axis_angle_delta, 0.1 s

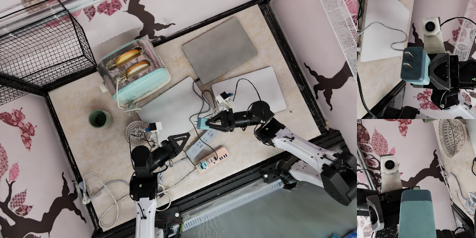R 316 -50 190, 26 96 -14, -26 -7 -96, 26. L 303 55 211, 19 -94 -29, 16 -26 95, 59. Camera 327 70 959, 7 -3 -100, -39 -92 0

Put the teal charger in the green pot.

right position: 0.5 0.5 4.3; rotation: 0.55 -0.81 0.19 18.2; gripper: 0.0
left position: 1.0 -0.1 3.0; rotation: -0.65 -0.48 -0.59 13.6; gripper: 6.2
